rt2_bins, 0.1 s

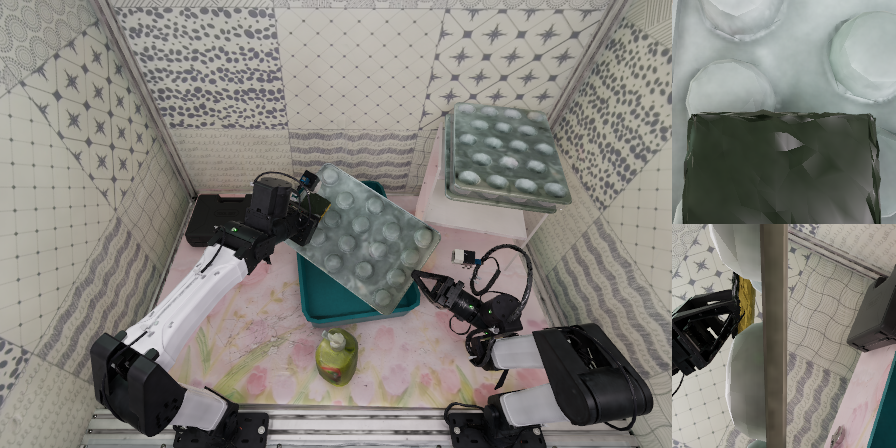R 279 -136 214, 55 82 15, 40 -10 -91, 4. L 392 121 299, 75 -36 -55, -52 -84 -16, 51. Camera -119 55 884, 64 0 -77, 0 -100 0

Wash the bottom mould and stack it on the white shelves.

0 128 128 128 128 128 128 255 132 131 125 128 128 129 128
